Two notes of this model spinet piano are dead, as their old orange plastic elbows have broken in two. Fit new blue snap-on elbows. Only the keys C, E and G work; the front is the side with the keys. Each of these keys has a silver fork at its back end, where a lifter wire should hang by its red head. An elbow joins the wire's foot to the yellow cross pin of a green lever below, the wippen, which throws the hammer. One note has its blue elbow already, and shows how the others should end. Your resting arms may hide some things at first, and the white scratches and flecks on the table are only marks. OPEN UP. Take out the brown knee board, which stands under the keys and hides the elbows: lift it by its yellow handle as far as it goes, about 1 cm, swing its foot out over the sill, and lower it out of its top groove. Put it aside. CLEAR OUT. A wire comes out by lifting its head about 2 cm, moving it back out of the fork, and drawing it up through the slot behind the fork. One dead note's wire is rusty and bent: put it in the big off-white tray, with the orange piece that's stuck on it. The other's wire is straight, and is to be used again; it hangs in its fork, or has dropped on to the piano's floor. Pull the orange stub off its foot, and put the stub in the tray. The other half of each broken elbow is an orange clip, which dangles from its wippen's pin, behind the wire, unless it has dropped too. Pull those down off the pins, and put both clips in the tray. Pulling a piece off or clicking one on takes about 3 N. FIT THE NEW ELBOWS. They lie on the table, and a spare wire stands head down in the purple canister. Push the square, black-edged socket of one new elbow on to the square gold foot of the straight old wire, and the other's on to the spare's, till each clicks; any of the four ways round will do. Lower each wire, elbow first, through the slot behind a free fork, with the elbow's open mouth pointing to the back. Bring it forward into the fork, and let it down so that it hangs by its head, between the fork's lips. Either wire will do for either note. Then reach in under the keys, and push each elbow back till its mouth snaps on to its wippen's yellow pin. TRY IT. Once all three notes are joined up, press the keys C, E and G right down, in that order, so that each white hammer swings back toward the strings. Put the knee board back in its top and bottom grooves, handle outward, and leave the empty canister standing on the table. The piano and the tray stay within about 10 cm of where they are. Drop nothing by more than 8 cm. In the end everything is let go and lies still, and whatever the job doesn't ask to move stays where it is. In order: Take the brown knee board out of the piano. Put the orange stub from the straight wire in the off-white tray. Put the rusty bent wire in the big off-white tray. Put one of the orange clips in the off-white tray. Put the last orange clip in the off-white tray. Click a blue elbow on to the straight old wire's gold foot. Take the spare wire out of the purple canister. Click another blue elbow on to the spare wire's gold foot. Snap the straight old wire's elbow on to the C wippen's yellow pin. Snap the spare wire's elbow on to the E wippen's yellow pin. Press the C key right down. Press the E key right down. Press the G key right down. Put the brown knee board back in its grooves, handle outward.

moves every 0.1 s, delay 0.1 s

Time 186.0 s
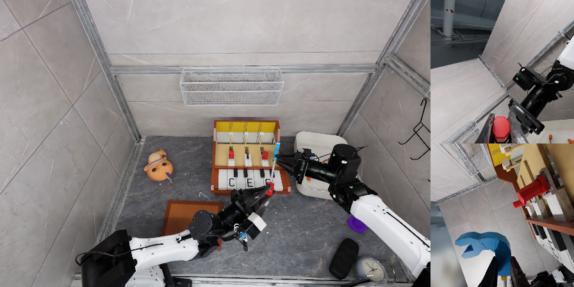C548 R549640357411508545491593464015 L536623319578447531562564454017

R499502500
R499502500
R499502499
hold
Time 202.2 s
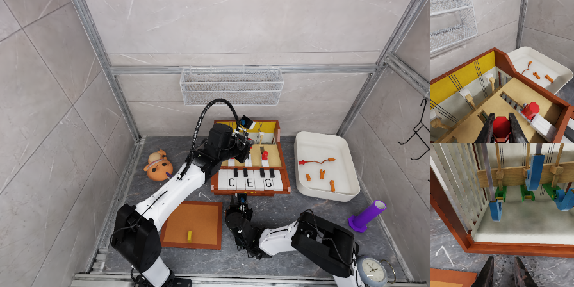C548 R515702355492524597600508506024 L531644379570536562565503424017

R495501530505508491500 L499514498
R498501528504507493500 L499508498
R500502522503505495500 L499501499
R501503512501504496500 L499501499
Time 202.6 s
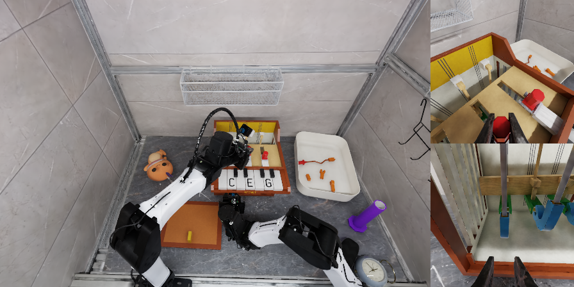C548 R511702364498519598600502501024 L531652378570538561565502424017

R501504506501503497500 L499502499
R500504504500502497500 L499504498
R500505504500502498500 L499504499
R500505503 L499504499
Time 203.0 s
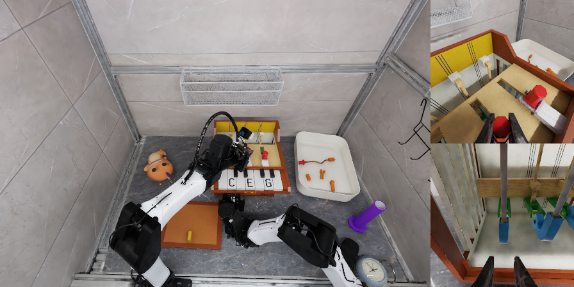C548 R511702365499519598600500500024 L531654378570536562565502424017

R500505503 L499505499
R500505503 L499506498
R501504502 L499504499
R501502501 L499504499
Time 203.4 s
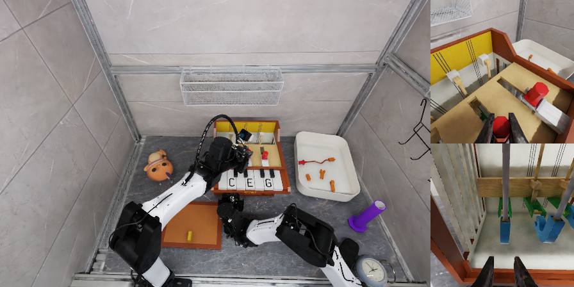C548 R511702366501518598600500499024 L531656378570535562565503424017

R502501501 L499504499
L499504499
L499504499
L499504499
